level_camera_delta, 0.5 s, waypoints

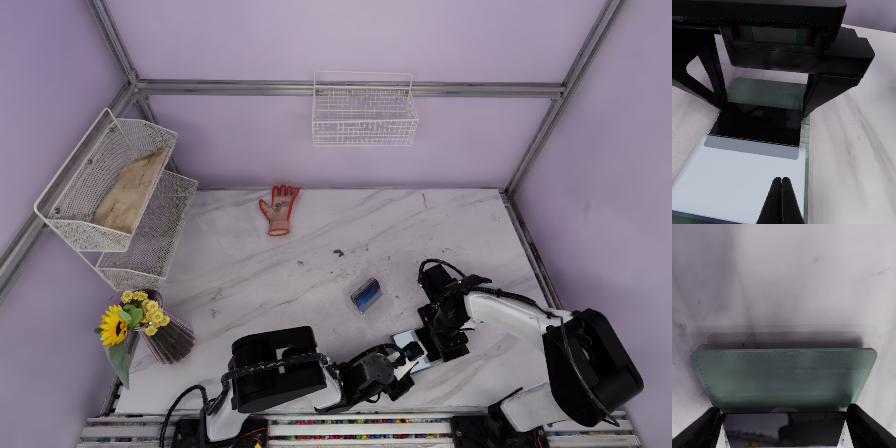R 266 865 323, 1 100 0, 32 0 -95, 85. L 196 863 263, 80 43 41, 46 0 -89, 0. Camera 889, 1 78 63, 100 -1 0

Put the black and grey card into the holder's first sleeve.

R475503490496500507495 L497509499499501504500
